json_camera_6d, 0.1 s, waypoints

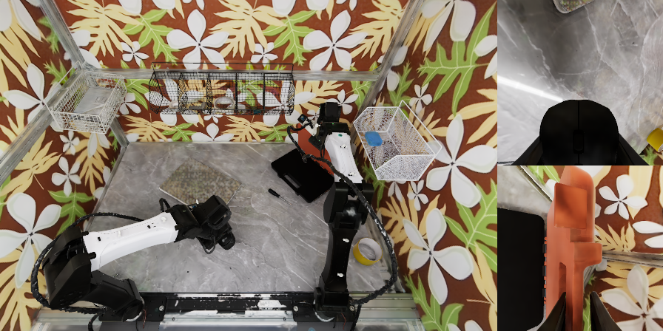R 296 -116 964, 18 -4 98, 64 -75 -15, 22. L -90 239 816, 32 39 86, 74 -67 3, 57. Camera 882, 1 -63 -78
{"right": {"position": [0.296, -0.116, 0.964], "rotation": [-0.747, -0.655, 0.114, 0.639, -0.755, -0.149], "gripper": 0.022}, "left": {"position": [-0.090, 0.239, 0.816], "rotation": [-0.589, -0.631, 0.505, 0.742, -0.670, 0.030], "gripper": 0.057}}

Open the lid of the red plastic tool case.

{"right": {"position": [0.300, -0.123, 0.958], "rotation": [-0.751, -0.651, 0.109, 0.631, -0.756, -0.171], "gripper": 0.022}, "left": {"position": [-0.090, 0.239, 0.816], "rotation": [-0.580, -0.638, 0.507, 0.751, -0.660, 0.030], "gripper": 0.030}}
